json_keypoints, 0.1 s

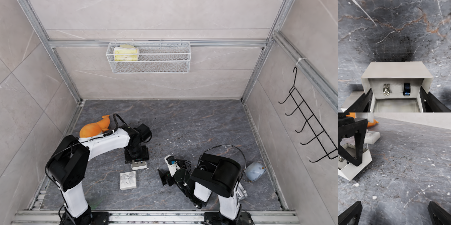R 241 -44 36, 76 54 -37, 58 -82 0, 94. L 261 101 48, -1 -2 -100, 17 -98 2, 68. Camera -129 -57 880, 65 0 -76, 0 -100 0
{"right": {"points": [149.7, -108.5, 80.6, 207.8, 2.1, 35.8, 273.3, -90.7, 35.5]}, "left": {"points": [262.4, 103.4, 168.0, 269.0, 57.6, 48.8, 253.5, 144.7, 47.3]}}

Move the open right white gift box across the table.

{"right": {"points": [149.5, -108.4, 80.4, 207.6, 2.5, 35.7, 273.5, -91.3, 35.4]}, "left": {"points": [290.3, 72.9, 171.9, 289.0, 24.2, 54.1, 260.1, 105.3, 52.4]}}
